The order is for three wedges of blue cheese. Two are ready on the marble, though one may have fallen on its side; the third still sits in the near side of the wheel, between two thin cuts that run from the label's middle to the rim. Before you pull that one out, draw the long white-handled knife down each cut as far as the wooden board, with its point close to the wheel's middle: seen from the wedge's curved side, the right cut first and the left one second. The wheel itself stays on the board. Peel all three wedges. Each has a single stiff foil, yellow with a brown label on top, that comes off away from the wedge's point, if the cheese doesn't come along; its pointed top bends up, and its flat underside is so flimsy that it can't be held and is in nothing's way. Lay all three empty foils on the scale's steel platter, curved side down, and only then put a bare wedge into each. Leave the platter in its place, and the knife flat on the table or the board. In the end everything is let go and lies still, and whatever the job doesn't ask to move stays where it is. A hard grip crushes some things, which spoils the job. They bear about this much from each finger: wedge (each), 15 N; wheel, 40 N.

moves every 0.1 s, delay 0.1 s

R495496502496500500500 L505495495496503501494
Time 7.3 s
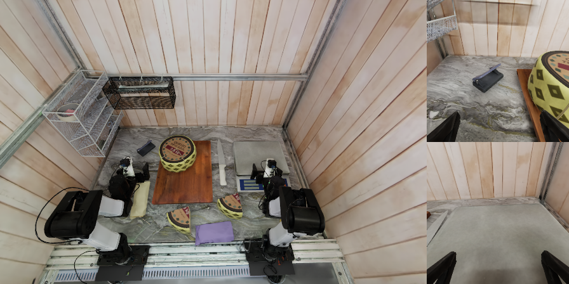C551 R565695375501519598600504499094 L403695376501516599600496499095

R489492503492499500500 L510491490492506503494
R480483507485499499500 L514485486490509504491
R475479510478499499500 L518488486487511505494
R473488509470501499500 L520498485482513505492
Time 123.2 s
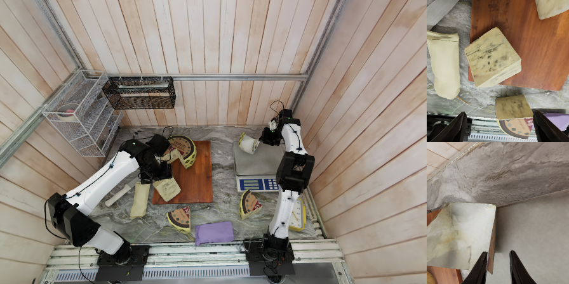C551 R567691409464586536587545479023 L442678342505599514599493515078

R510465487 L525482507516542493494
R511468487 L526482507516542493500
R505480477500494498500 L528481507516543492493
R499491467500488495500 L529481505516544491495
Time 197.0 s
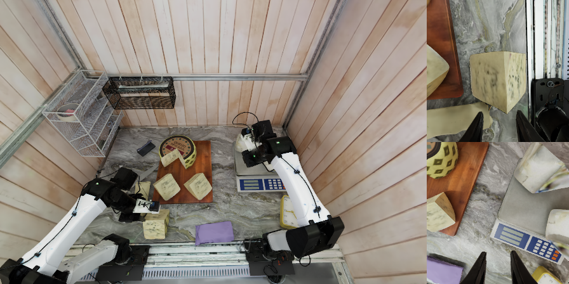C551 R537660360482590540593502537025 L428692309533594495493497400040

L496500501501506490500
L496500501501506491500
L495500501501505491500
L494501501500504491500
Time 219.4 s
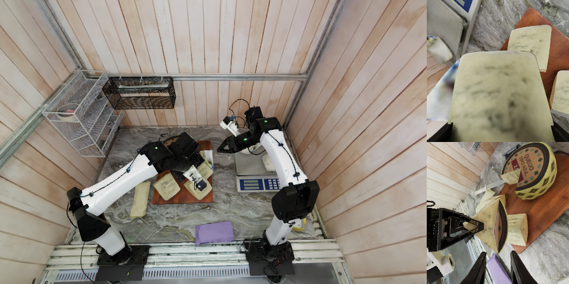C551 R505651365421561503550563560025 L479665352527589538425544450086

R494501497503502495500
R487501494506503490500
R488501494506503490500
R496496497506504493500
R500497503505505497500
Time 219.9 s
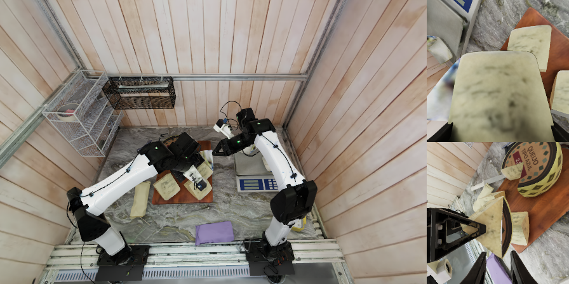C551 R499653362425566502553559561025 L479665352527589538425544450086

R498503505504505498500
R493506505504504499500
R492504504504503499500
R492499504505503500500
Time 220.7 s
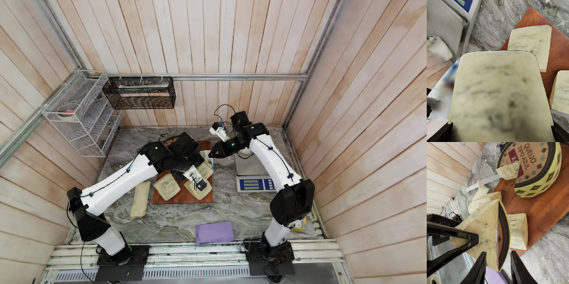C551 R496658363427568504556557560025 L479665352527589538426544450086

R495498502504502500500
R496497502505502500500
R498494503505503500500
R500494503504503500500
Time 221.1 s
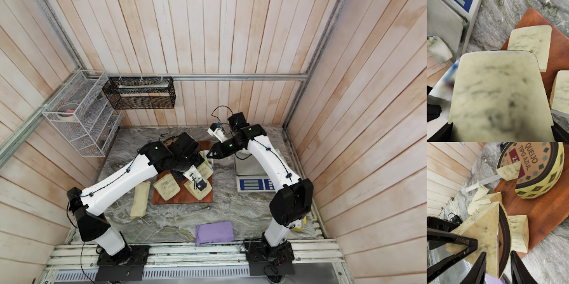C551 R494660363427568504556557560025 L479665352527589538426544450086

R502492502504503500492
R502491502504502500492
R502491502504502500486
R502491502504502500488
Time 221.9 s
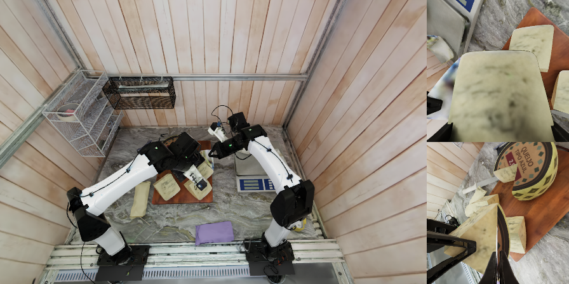C551 R494659364428569508558554560001 L479664352528588538426545450086

R499496499 L498502498
R499496499 L498502498
R499497499 L498502498
R499497499 L498502498
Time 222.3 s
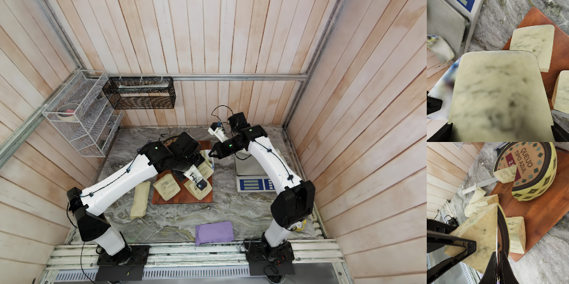C551 R494659364428569508558554561001 L479664352528588539426545450086

R499497500 L498502498
R499497500 L498502498
R499497500 L498502498
R498497499 L498502498
R498497499 L498502498
R499497499 L498502499
R499497500 L498502498
R499497499 L499502498
R498497499 L499502498
R498497499 L498502499
R499498500 L498502499
R499498500 L499502499
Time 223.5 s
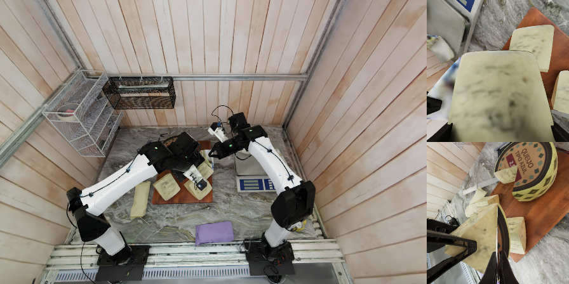C551 R494659364427568508558554561001 L479664352528588538426545450086

R500498500 L499502499
L499502499
L500502499
L500502499
L499502500
R500501501 L498499499
R501504503 L498496496
R502507504 L497493495
R502510505 L497491494
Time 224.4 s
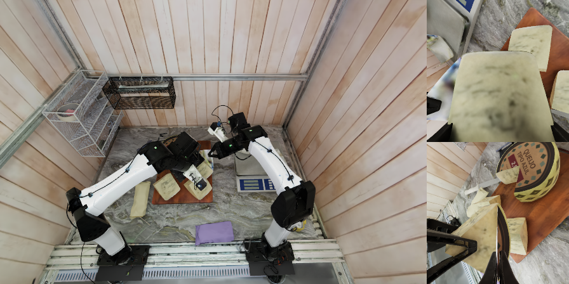C551 R494658364426567508556555561001 L479664352527588538426544450086

R504513507 L496489494
R506517509501501497500 L497488494
R508520511501502496500 L497487493
R510524513500503495500 L498485492
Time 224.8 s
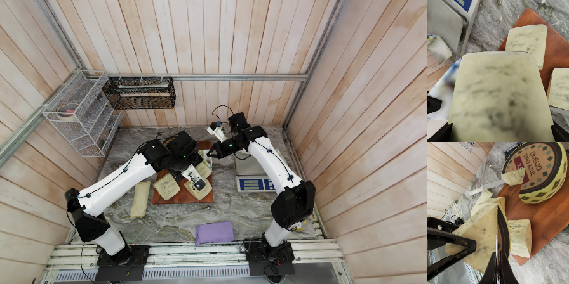C551 R492657363423564506552558563001 L477662351526589537425543449086

R512527514500504493500 L499483492
R514529516500505492500 L499481492501501497500
R520526521500506491500 L496485490502501497500
R525523522499506490500 L494489489503501496500
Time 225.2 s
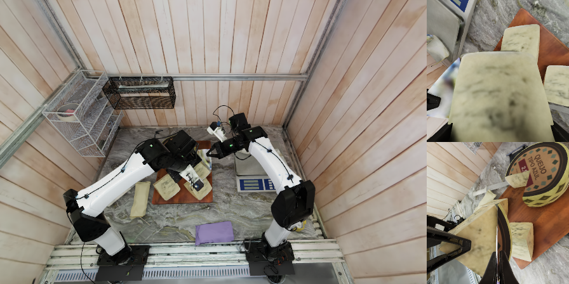C551 R492657364421561505549558565001 L475661349523591535424540448086

R531518524497505490500 L494491490504501495500
R535513526496504490500 L493493490504501494500
R538518524491506489500 L495496492504501494500
R538525517487509487500 L496498492503501495500
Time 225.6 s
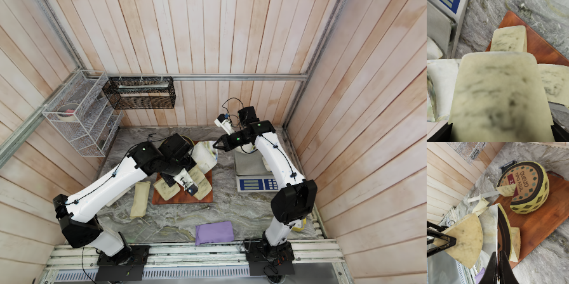C551 R500651372421560514552554566001 L470661344522591534424538447086

R535533507481517485500 L495507482498503498500
R533538501477525483500 L493514472492504501500
R534543497474534481500 L490523460486506504500
R538543494474541480500 L487528452482507507500
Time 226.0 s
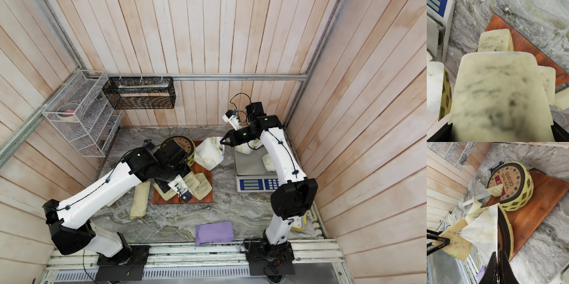C551 R508651375426565518562557554001 L465665338519594529422532447086

R540540493476546481500 L484531448479507508500
R540536497479549483500 L482532446478507509500
R539534499483551486500 L482533447478506509500
R540533501486553488500 L483533448479506508500
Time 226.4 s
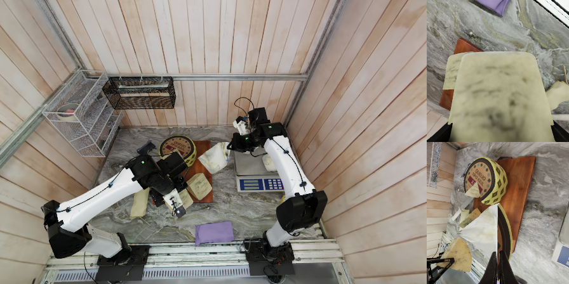C551 R516655370441575529580557517001 L459675324509599510416513447086

R542530502489555490500 L488535459483505506500
R543526503492556491500 L492537470487503503500
R544524504494557492500 L497539481491502501500
R546524504495557493500 L501540488494501499500
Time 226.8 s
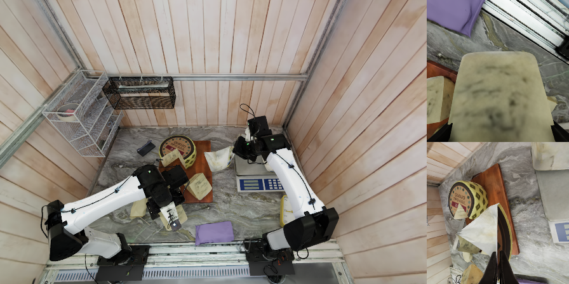C551 R523658366458579545579556476001 L454686314501600497414499449086

R547525503497558494500 L505540491495501498500
R548527502498558495500 L506540492496501497500
R548528500502557497500 L505539492496501497500
R549528500505556498500 L505539492496501498500
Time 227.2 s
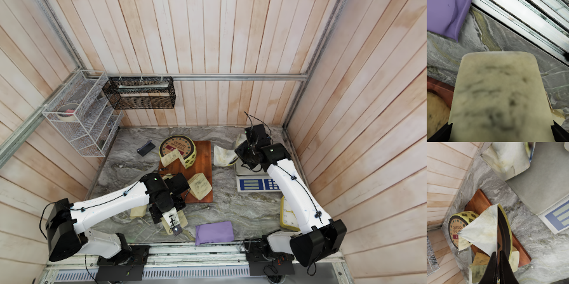C551 R530660363479579557558557442001 L454698313501600496414499449086

R550528499509556500500 L504532492495501498500
R549527499513555501500 L504526492495501499500
R547528500514552501500 L503518491495501500500
R545528500515549501500 L502513490494501500500
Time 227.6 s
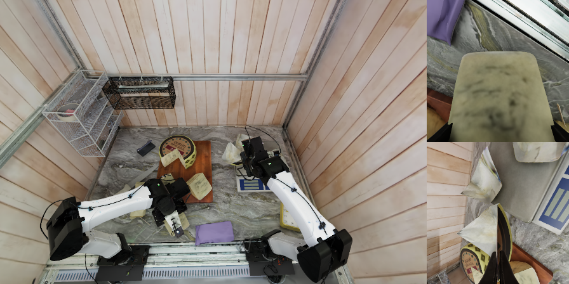C551 R538667360499575566523565427001 L455706313503600497414502449086

R539532502512540498500 L499510489494501501500
R533537502509531495500 L497510488493502502500
R527534502505522492500 L496510487493502502514
R523530502503516491500 L496510486493502503508
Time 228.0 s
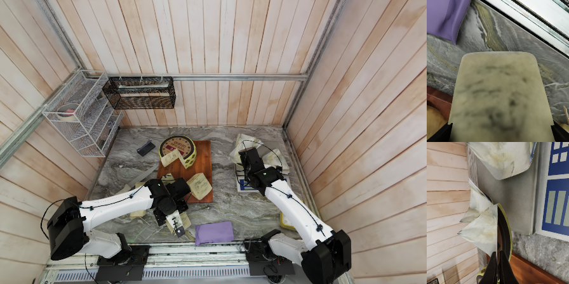C551 R543676360514570570496571430001 L456707314505600498414504449088

R521519502502512490500 L496509487493501503505
R520515500501511489500 L494509489494501503500
R521513499499510488500 L493508492495501504500
R521514497498510488500 L492506493497501504500
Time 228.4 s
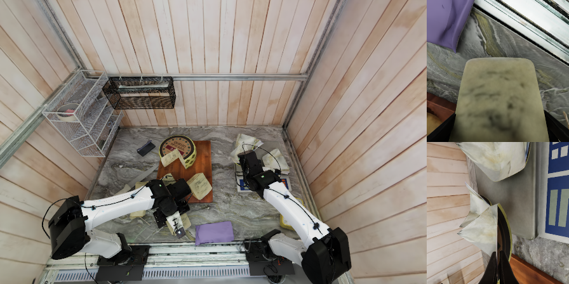C551 R543679361515567573491574433001 L457707312506600495414503450094

R521515496497509487500 L492505495497500504500
R522516495497509487500 L492503495498500504500
R520514496497508488500 L492503495498500504500
R517508497498507490500 L492502496498500504500
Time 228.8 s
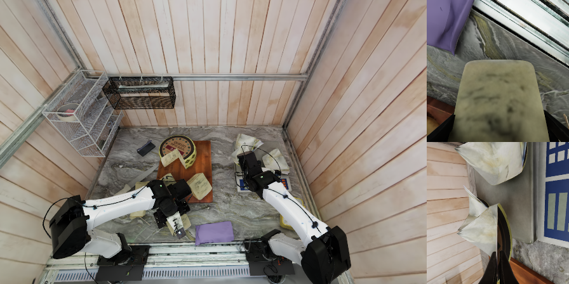C551 R545681360519568571492573433001 L457708312506600494414502450094

R514501499500506492500 L492502496498500504500
R512498498501505494500 L492502496498500503500
R509498498501503495500 L493501496499500503500
R506499498500502497500 L493501496499500503500
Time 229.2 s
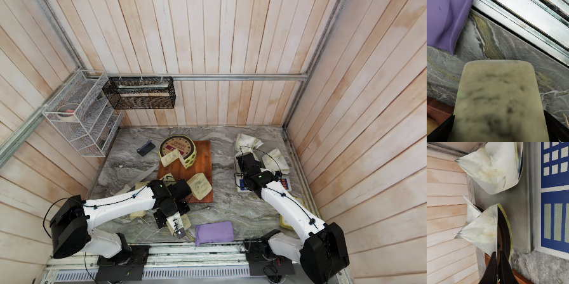C551 R548682360526566570493574433001 L457708312506600494413502450094

R503500498 L493501497499500503500
L494501497499500503500
L494500497
L496500498
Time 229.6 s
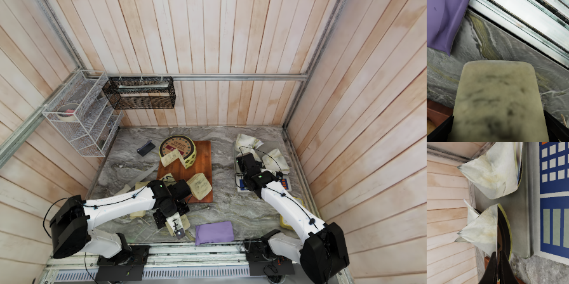C551 R549682360529566569494574433001 L456709311505600493413500450094

L497500499
hold
hold
L501499502
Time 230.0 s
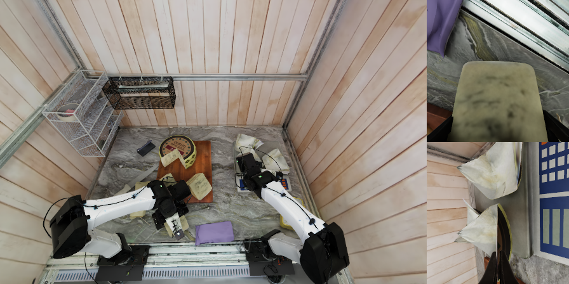C551 R549682360529566569494574433001 L455709310503600492413498450094

L501499502
L502499502
L502499503
L502499503
L502499503
L502499502
L502499502
L502500502
R499506499503500500500 L502499502
R499512498506501500500 L502499502
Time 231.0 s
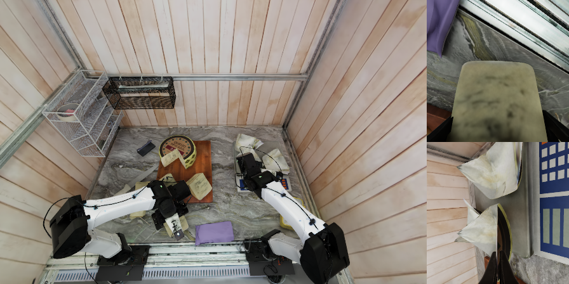C551 R549682360529566570494574433001 L455709310502600492413498450094

R499516497508502500500 L502499502
R500514500511503500500 L502499502
R501509503513505501500 L502499502
R502505504513505501500 L502499502
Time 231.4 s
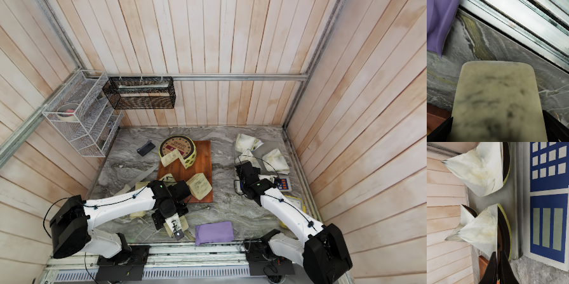C551 R548690357528564572496575435001 L455709310502600492413498450094

R502501506513505501500 L502499502
R503499506511505501500 L502500502
R503499506509504501500 L502500501
R503498505507504501500 L502500501
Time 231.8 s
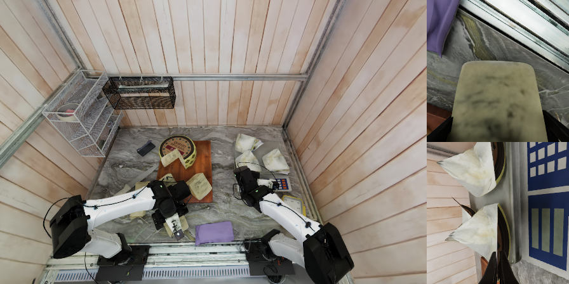C551 R548693357528559576494580440001 L455709310502600492413498450094

R503500504505503500500 L502499501
R503503504504503500500 L502500502
R503503503504503500500 L502500501
R503502503503503499500 L502500501
